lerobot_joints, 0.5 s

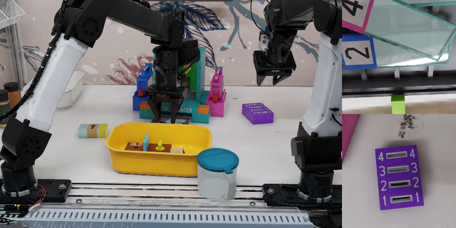R joints 6 83 62 -37 1 0, 362 -268 140, 53 5 -85, 10 -100 0, 43. L joints -46 124 102 -70 2 -32, 281 12 53, -6 1 -100, -23 -97 1, 37. Camera -704 -27 467, 93 2 -37, 3 -100 0
{"right_j1.pos": 6.2, "right_j2.pos": 82.5, "right_j3.pos": 62.1, "right_j4.pos": -37.5, "right_j5.pos": 0.6, "right_j6.pos": -0.2, "right_grip.pos": 45, "left_j1.pos": -46.1, "left_j2.pos": 124.2, "left_j3.pos": 101.6, "left_j4.pos": -70.0, "left_j5.pos": 2.1, "left_j6.pos": -31.8, "left_grip.pos": 39}

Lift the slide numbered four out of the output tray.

{"right_j1.pos": 6.2, "right_j2.pos": 82.5, "right_j3.pos": 62.1, "right_j4.pos": -37.5, "right_j5.pos": 0.6, "right_j6.pos": -0.2, "right_grip.pos": 44, "left_j1.pos": -44.3, "left_j2.pos": 127.8, "left_j3.pos": 112.3, "left_j4.pos": -77.8, "left_j5.pos": 0.6, "left_j6.pos": 6.7, "left_grip.pos": 38}
